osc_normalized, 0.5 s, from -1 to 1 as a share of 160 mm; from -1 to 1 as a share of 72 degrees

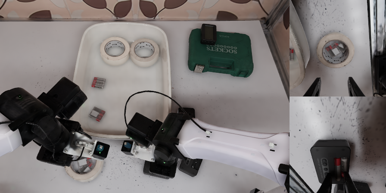R 146 -81 40, -1 -2 -100, 96 -27 -1, 18. L 165 162 124, -3 -10 -100, -97 26 0, 46. Camera 0 2 729, 47 -5 -88, -4 -100 4

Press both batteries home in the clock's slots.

[0.005, -0.025, 0.061, -0.006, 0.007, -0.001, 0.69, 0.000, 0.000, 0.000, 0.000, 0.000, 0.000, 0.02]
